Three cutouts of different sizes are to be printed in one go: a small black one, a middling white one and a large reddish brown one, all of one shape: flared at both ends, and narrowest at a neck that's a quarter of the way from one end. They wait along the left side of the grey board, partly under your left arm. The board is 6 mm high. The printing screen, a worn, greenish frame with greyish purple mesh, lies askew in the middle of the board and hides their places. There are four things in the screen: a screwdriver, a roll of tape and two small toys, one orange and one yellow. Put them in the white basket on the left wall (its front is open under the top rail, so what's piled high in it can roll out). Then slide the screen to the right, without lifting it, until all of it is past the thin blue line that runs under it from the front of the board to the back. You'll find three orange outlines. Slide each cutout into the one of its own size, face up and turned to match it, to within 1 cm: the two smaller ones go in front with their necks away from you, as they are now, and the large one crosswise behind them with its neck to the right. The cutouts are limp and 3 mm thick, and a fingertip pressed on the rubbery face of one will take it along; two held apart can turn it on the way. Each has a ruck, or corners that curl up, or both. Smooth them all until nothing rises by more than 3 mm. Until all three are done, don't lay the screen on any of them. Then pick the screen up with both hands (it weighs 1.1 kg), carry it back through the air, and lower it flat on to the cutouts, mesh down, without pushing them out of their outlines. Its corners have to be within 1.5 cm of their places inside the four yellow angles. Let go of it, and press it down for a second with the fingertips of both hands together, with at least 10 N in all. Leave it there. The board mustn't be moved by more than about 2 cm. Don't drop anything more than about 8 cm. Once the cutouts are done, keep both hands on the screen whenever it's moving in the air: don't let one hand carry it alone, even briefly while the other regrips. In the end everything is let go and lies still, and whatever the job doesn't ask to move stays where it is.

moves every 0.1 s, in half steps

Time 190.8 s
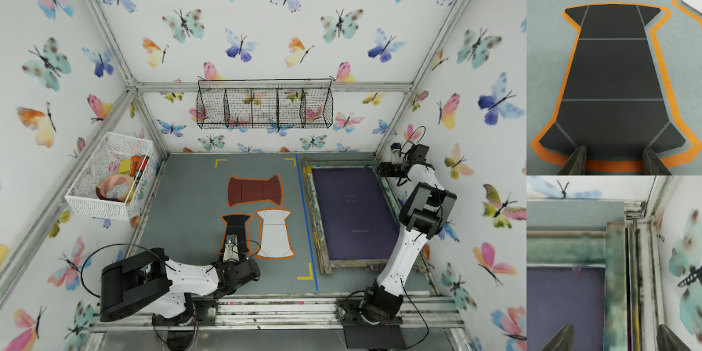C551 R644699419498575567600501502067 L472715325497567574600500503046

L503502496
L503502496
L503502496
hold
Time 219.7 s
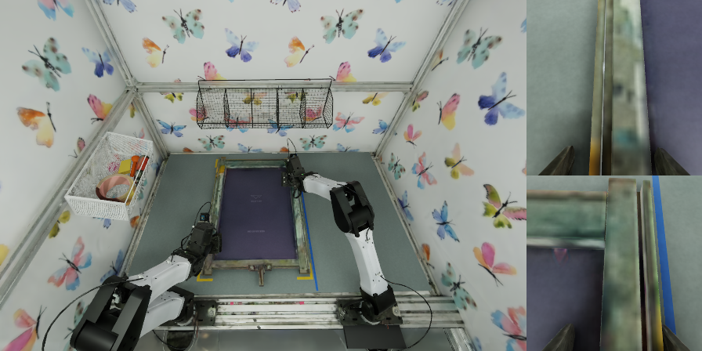C551 R535714418498574567600500503066 L447712341498575567600500502065

R504500498
R504500498
R504502498
hold
R508476498 L500476500
R513450499 L500452500
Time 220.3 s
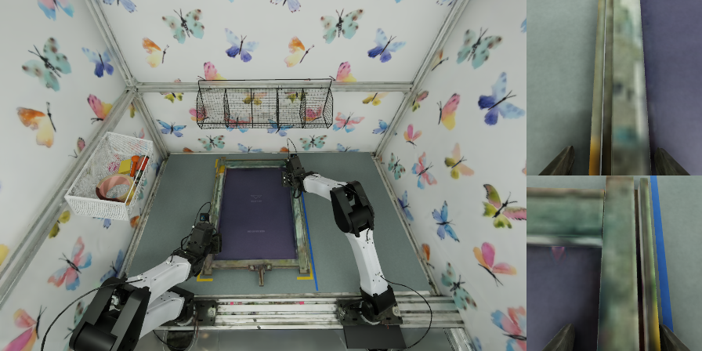C551 R536714417499575566600499503066 L447711341498574567600500503065

R512424501 L499428503
R505398511506498504500 L499418503
R489388505507496506500 L505438496484502503495
R481392493505494506500 L510456493472504506495
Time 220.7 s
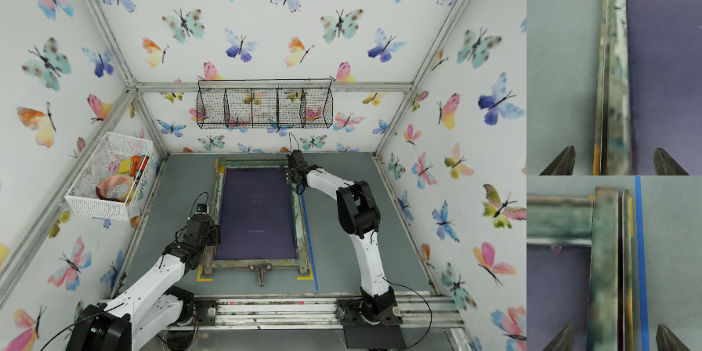C551 R539705415501578563600497502066 L448697344500572569600498502063

R469426453494490505491 L543490502446512508479
R458458420484486503491 L571518511426520508481
R448484394477482502488 L578540512420522509478
R440500378470480503493 L569554501422520508487
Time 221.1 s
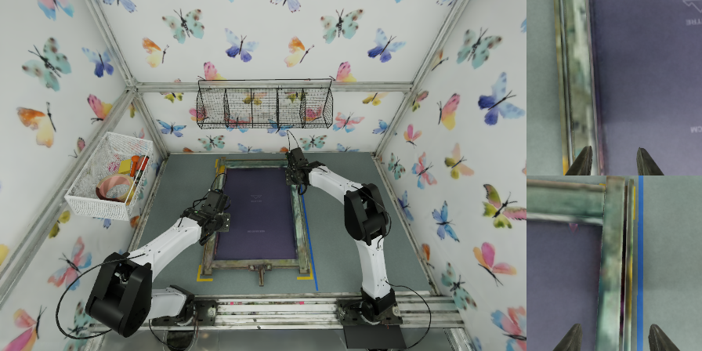C551 R536699403501583555600495507052 L460697350502590544600502492034

R441508375469482504489 L546550485438514505487
R445506378469484506493 L535546486451510503493
R447504379469486506489 L525552484461508503492
R447502379468486506493 L522554485466508503495
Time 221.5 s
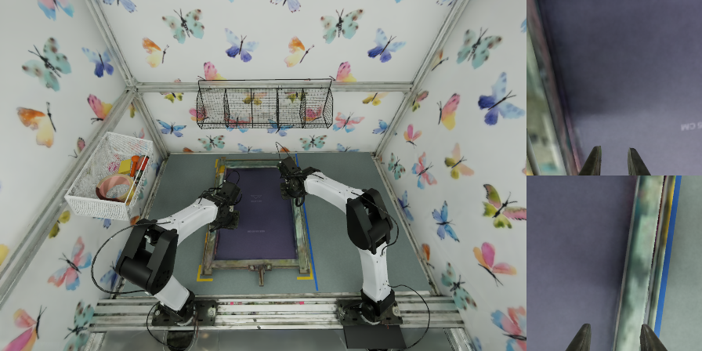C551 R530701384499591540599494516039 L466705351502597523599501487022

R449508382469486506490 L514536487477506502500
R453514385469486506493 L506518490485504501500
R457526394472488506491 L503504492492504502500
R459534404473490508495 L502502495492504502500
